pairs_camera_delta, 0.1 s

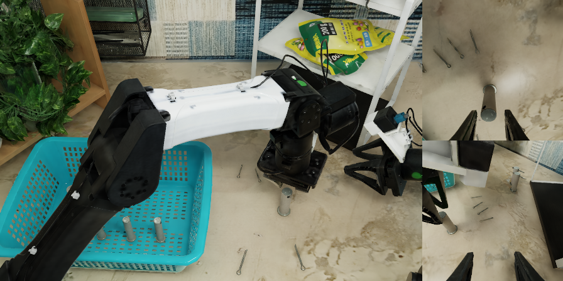R 274 39 806, -77 -3 64, 51 -62 59, 50. L 148 82 792, 12 56 82, 88 32 -34, 35. Camera 713, -2 -69 -72

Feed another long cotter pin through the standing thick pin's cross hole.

R: position x=+0 y=+0 z=+0 grip=+1 | L: position x=-2 y=-11 z=-64 rotation rx=-2.0 ry=-4.3 rz=-11.0 grip=-13
